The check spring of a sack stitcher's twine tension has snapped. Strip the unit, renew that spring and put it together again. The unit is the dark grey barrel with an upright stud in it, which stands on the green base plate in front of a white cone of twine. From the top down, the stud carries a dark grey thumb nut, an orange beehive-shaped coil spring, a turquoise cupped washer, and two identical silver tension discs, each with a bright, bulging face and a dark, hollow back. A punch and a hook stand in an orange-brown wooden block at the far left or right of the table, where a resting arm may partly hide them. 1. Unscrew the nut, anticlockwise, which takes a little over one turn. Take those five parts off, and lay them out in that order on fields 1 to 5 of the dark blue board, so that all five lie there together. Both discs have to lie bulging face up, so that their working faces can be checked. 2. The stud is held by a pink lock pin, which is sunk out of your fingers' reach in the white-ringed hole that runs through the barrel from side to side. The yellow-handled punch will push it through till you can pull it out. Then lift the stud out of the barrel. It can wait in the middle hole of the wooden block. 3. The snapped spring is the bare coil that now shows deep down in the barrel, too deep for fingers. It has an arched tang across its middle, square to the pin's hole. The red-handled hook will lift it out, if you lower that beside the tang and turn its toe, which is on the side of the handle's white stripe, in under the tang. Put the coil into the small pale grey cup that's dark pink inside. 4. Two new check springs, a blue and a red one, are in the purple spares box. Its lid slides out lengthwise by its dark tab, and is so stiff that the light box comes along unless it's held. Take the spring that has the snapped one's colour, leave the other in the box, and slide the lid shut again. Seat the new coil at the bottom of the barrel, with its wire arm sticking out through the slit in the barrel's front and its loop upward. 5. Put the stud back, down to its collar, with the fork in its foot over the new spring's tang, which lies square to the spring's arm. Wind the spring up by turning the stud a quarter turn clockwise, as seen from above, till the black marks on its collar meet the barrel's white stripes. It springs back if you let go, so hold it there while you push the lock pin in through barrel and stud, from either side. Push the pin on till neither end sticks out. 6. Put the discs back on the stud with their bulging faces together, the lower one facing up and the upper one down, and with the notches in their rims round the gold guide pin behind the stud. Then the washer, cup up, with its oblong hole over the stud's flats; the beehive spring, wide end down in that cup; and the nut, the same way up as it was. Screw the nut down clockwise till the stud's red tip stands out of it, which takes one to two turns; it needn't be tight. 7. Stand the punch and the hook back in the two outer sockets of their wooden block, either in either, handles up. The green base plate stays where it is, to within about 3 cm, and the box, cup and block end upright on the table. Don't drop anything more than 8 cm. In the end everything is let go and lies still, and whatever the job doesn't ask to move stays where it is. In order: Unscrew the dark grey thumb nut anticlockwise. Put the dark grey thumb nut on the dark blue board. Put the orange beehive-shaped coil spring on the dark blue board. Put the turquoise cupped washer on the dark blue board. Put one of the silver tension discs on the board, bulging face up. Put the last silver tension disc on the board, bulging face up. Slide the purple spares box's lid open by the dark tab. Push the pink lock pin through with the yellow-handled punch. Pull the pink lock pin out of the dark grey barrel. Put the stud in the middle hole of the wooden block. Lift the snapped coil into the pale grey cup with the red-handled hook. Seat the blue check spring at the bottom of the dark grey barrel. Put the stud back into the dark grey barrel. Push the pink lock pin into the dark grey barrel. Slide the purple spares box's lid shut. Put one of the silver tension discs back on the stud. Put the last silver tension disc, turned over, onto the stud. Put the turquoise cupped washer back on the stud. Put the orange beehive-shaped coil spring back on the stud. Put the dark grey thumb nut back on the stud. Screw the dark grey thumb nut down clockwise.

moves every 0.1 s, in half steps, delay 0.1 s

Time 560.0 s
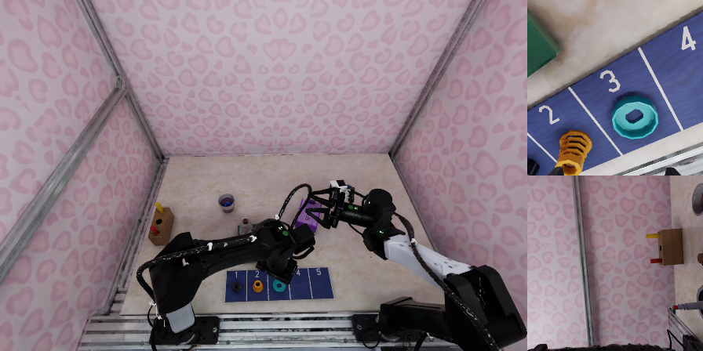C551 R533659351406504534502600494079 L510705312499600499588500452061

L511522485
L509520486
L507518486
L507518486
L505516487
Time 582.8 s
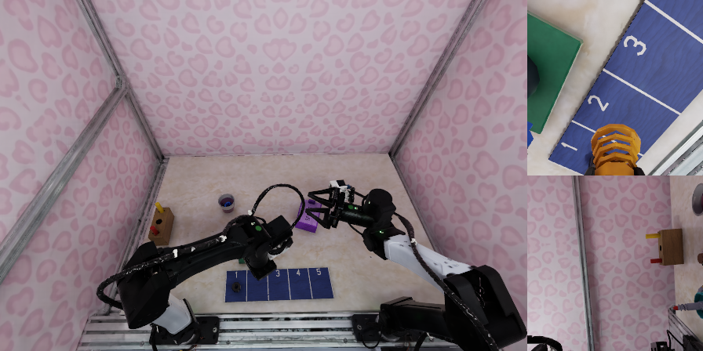C551 R533659351406504534502600494079 L497693318504600504556501417022

L464370559499502504500
L461390564497502507500
L460406568495502507500
L464450551492504510500
L471484529490506510500
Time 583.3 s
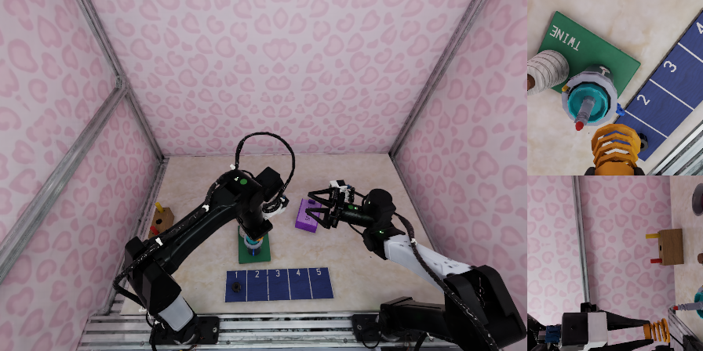C551 R533659351406504534502600494079 L494669336507599509560503420022

L477508509488508511500
L483510506491506508500
L488504513495504503500
L491500514
L494502511
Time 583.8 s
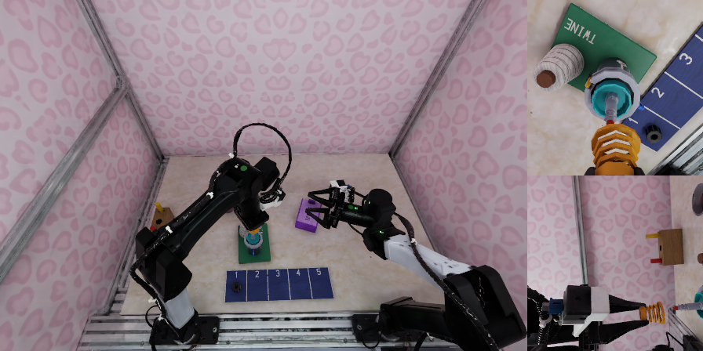C551 R533659351406504534502600494079 L491671339502600504558502419022

L497504505498502500500
L498506500497502503500
L498508500
L498508498
L496502499
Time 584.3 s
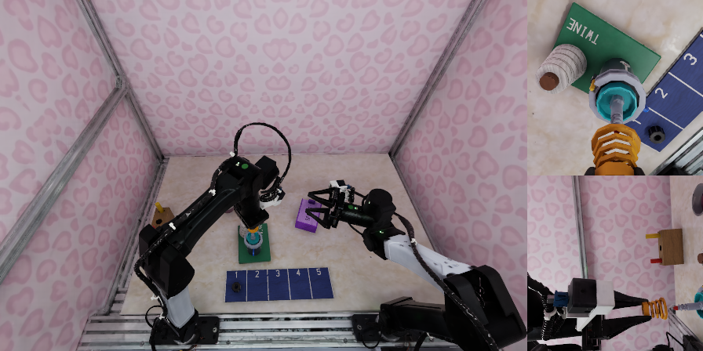C551 R533659351406504534502600494079 L491673340501600502558501418022

L496500499
L496500499
L496500499
L496500499
hold
L498500498
hold
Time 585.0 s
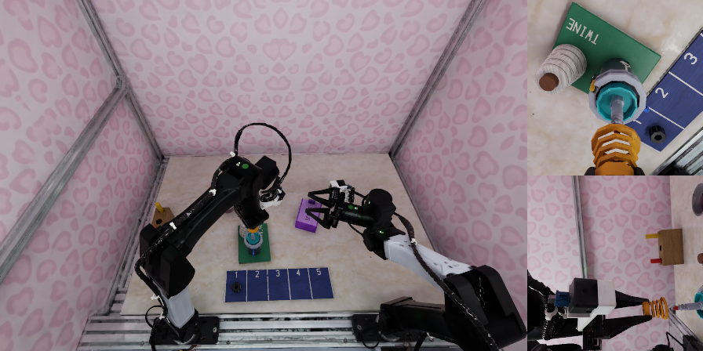C551 R533659351406504534502600494079 L491673340501600502557501418022

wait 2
L498506498
L498512498502500498500
L500522498
L502526502
L508522507507500494500
L508516509509500492500
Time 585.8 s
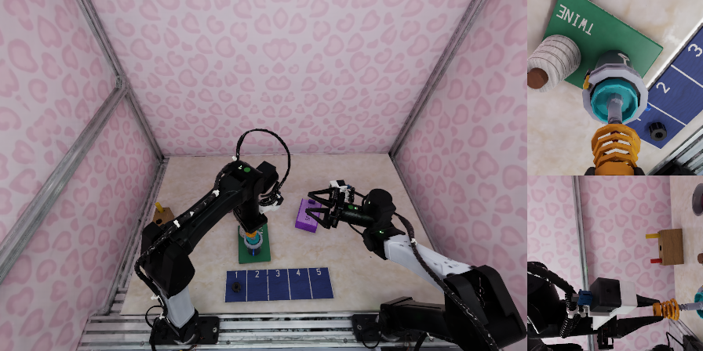C551 R533659351406504534502600494079 L490679339498600499557500418022

L508508509509500492500
L508504509509500492500
L508504507509500492500
L505506505509500492500
L505504503507500494500
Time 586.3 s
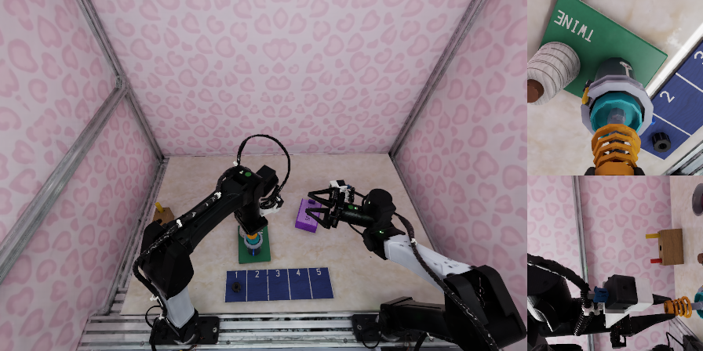C551 R533659351406504534502600494079 L490683339499600499557500418022

L505502503507500494500
L505502503505500495500
L504500501505500495500
L504494501505500495500
L505492503505500495500
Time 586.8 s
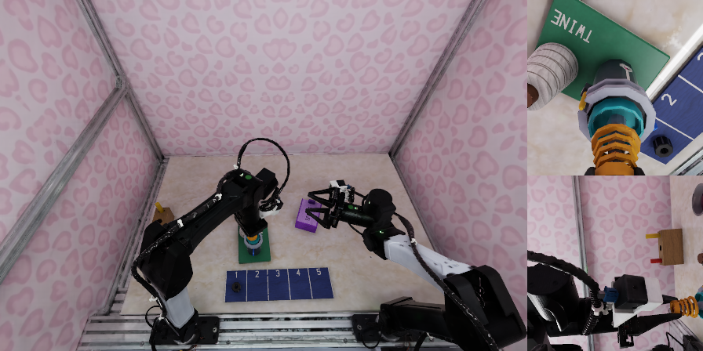C551 R533659351406504534502600494079 L490685339499600500557500418022

L505490503505500495500
L505490503505500495500
L504490501505500495500
L504492501505500495500
L502494500
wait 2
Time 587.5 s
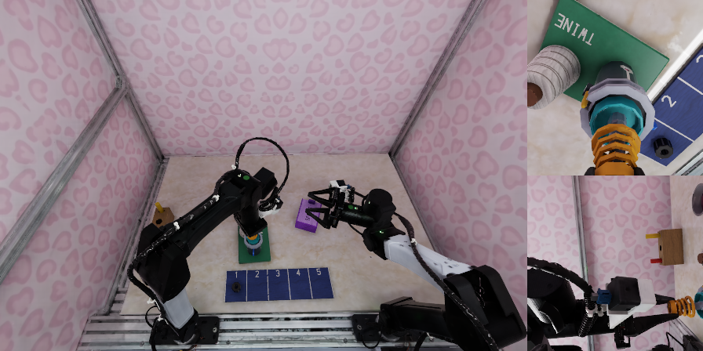C551 R533659351406504534502600494079 L490683339501600502557501418022

hold
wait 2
L502508500
L504516501
L504516501
L505516503
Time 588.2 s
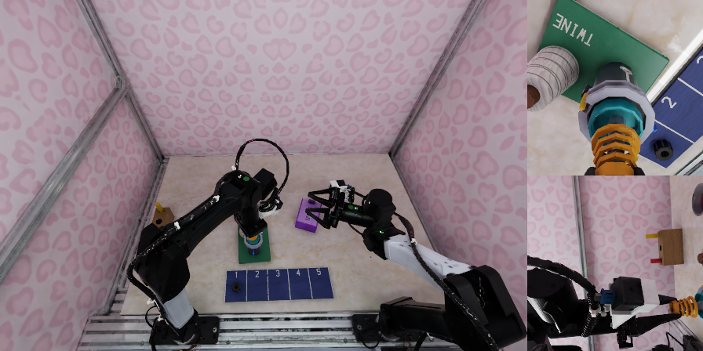C551 R533659351406504534502600494079 L490685339501600502557501418022

L505516503
L505518503
L504518501
L504520499
L502520500
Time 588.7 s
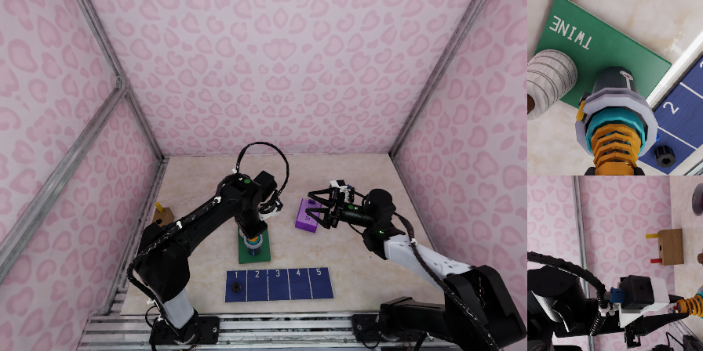C551 R533659351406504534502600494079 L490688339501600502557501418022

L502514500
L504506501
L504502499
hold
hold
L502502500500500502515
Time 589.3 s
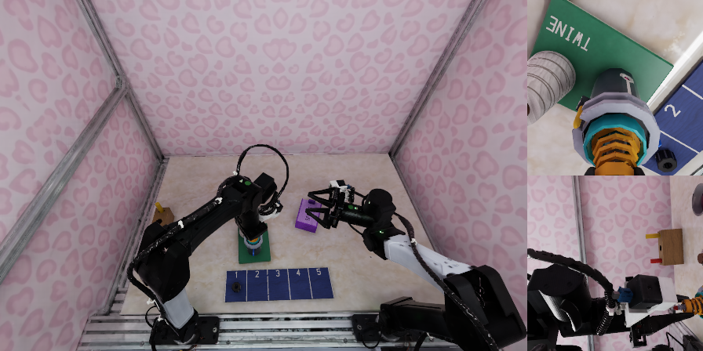C551 R533659351406504534502600494079 L490689339501600502557501418022

L500502500500500502515
L500502500498500502509
hold
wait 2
L498474502
L498444500
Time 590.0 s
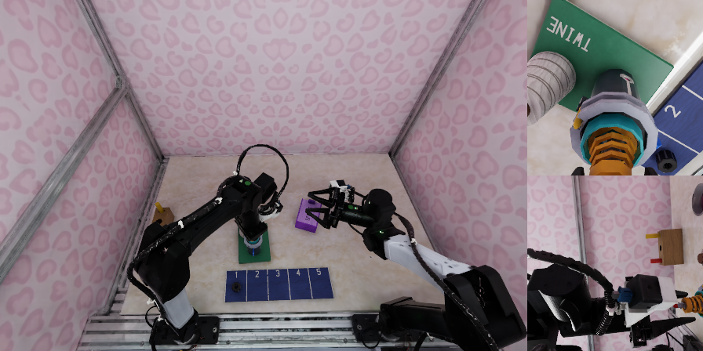C551 R533659351406504534502600494079 L490689339501600502557501418036

L493420487500490500500
L485414468498480500500
L472448445495466503505
L465470432495456503505
L464494426496448501505
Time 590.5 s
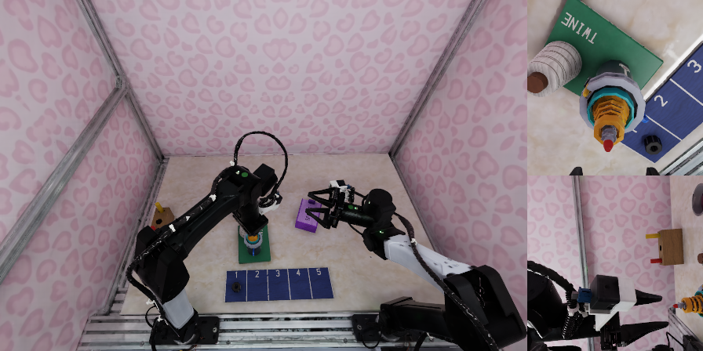C551 R533659351406504534502600494079 L490678337502600503565501424040

L462514428497444503500
L468524435496442501500
L474528444500442500500
L478526447502440498500
L481526449503440497500
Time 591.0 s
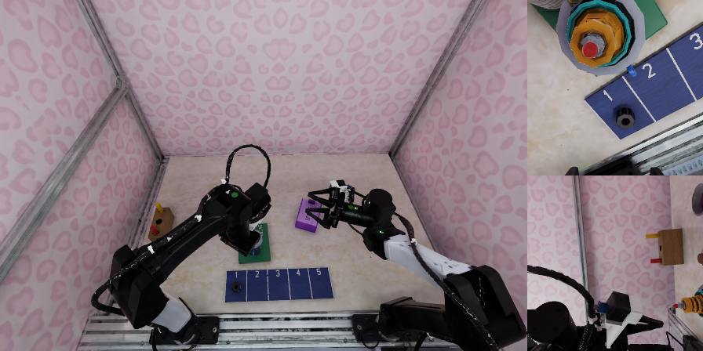C551 R533659351406504534502600494079 L483682323499600499586500448043

L479526449503440497500
L479528449503440497500
L480542455503444497500
L483556461503448497500
L490570473503458497500
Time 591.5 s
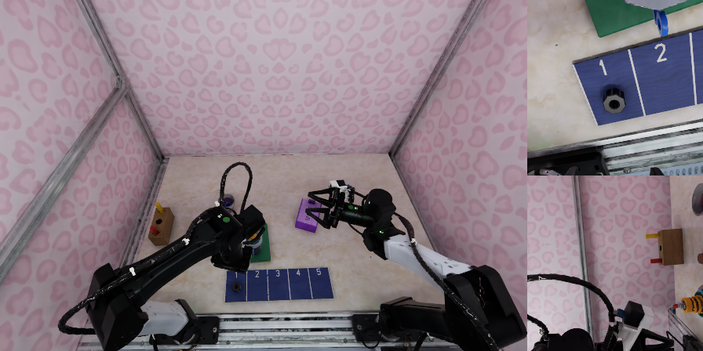C551 R533659351406504534502600494079 L478689311499600498598501479043

L499570488505468495500
L506558499507478492500
L509546504507484492500
L509536504507488492500
L508530500505492495500
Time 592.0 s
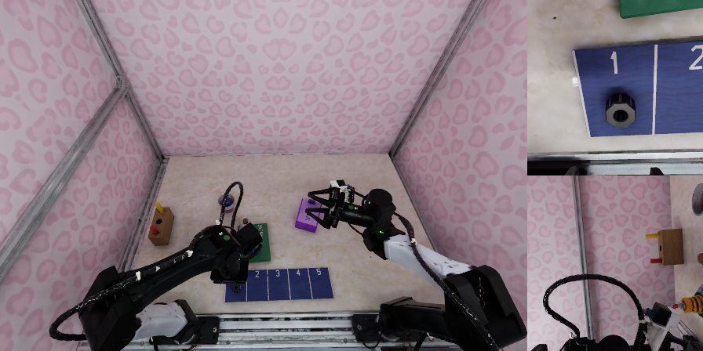C551 R533659351406504534502600494079 L476703308499600498600501497043

L504526499503494497500
L503522497503496497500
L502520498
L499520496502496500500
L500518498
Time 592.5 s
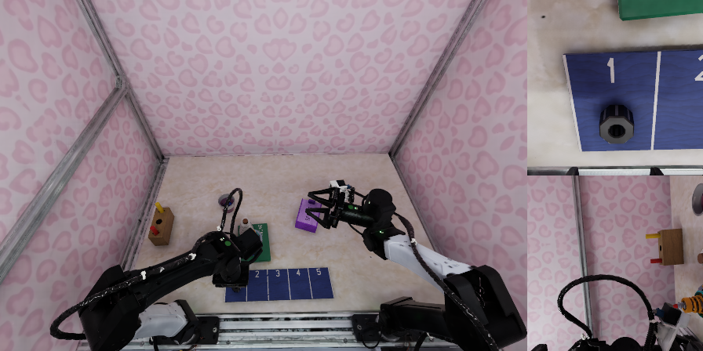C551 R533659351406504534502600494079 L476708307500600499600500499043

L497518497
L497514497
L497510497
L498504498
L498504498
